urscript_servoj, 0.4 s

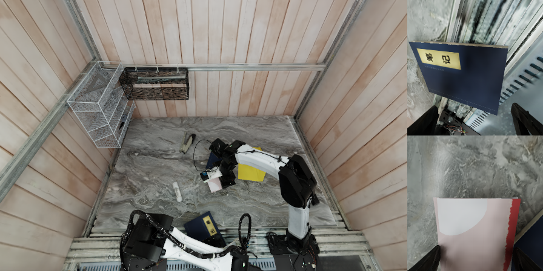R joints 43 112 87 -58 -8 -65, 272 -22 62, -4 18 -98, 95 31 2, 84. L joints -106 106 77 -76 -17 -43, -28 28 71, 35 17 -92, -84 -38 -39, 87. Camera -126 63 876, 64 -1 -77, -2 -100 -1
servoj([0.7484, 1.9623, 1.5162, -1.0144, -0.1470, -1.1389]) # right
rq_move(24) # right
servoj([-1.8417, 1.8564, 1.3383, -1.3273, -0.2937, -0.7496]) # left
rq_move(16) # left

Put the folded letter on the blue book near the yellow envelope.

servoj([0.6354, 2.1167, 1.7292, -1.0796, -0.1361, -0.9961]) # right
rq_move(29) # right
rq_move(13) # left
